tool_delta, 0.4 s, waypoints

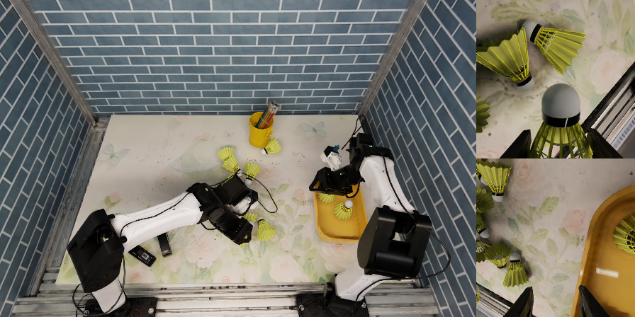R 263 791 433, -44 88 15, 90 44 6, 43. L 15 823 295, 41 91 -7, 69 -36 -63, 54. Camera 926, 1 82 57, 100 -1 0

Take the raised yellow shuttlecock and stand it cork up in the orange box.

R471423495548500503500 L568507491475519532493
